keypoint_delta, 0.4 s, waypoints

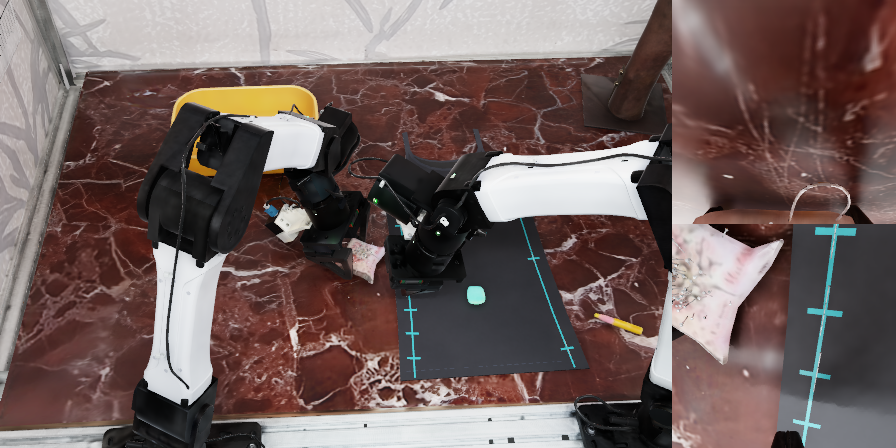R 103 839 531, -19 98 8, 98 18 12, 1. L 26 869 607, 36 92 -13, 35 0 94, 60. Camera 883, 0 79 61, 100 0 0

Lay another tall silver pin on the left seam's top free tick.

R505515501510503492501501490 L500500500494500483506500517
